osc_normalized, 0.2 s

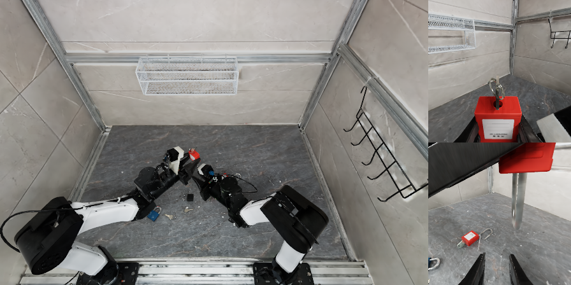R 316 3 158, 66 74 -13, 75 -67 0, 25. L 331 11 262, 71 -71 6, -71 -71 0, 38. Camera -120 -65 880, 65 0 -76, 0 -100 0

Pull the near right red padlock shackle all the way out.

[-0.008, 0.000, -0.023, -0.015, 0.017, 0.006, 0.49, -0.001, -0.001, -0.005, 0.004, -0.001, -0.009, 1.00]
